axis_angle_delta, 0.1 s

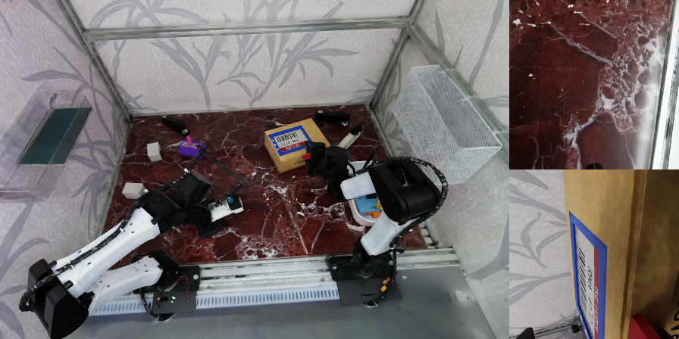R 402 -191 101, 90 28 -33, -31 -10 -95, 70. L 121 113 130, 11 -55 -82, -98 -20 0, 0. Camera -199 32 872, 57 -2 -82, -6 -100 -2

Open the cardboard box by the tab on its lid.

right position: -0.4 -0.1 0.1; rotation: -0.24 0.96 0.12 4.3; gripper: 6.9
left position: 0.0 0.0 0.0
